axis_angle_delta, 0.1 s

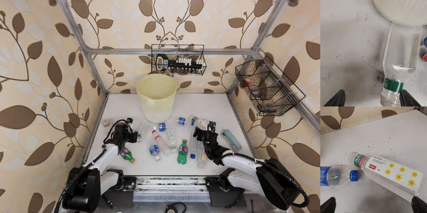R 302 -227 106, 90 -10 -43, -19 -96 -18, 93. L 289 253 82, 65 -17 -74, -23 -97 3, 69. Camera -132 56 891, 63 1 -78, 0 -100 -1

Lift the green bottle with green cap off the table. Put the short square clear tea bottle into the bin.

right position: -3.9 2.9 -0.8; rotation: 0.26 0.89 -0.36 9.5
left position: -3.5 -2.7 0.3; rotation: 0.29 0.58 -0.76 14.1; gripper: 6.9
